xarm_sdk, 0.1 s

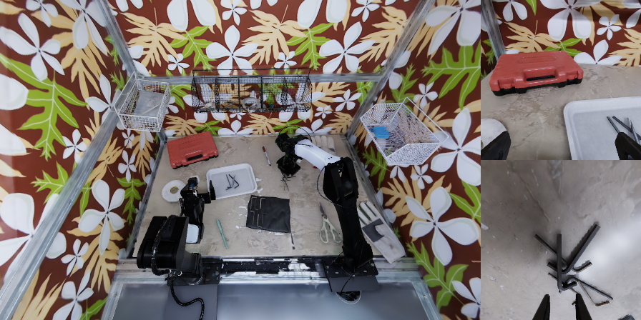R 425 -128 45, 1 0 -100, -78 -63 -1, 20. L 345 290 125, 98 1 -18, 2 -100 3, 94. Camera -118 114 892, 61 -1 -79, -5 -100 -2
right.set_servo_cartesian([425.0, -127.7, 45.5, -179.5, -0.5, -51.2])
right.set_gripper_position(183)
left.set_servo_cartesian([344.8, 289.5, 125.1, 170.9, -79.6, 10.1])
left.set_gripper_position(850)

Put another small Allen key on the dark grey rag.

right.set_servo_cartesian([425.2, -126.6, 34.7, -180.4, -0.2, -51.2])
right.set_gripper_position(191)
left.set_servo_cartesian([344.9, 289.5, 125.3, 171.2, -79.6, 9.8])
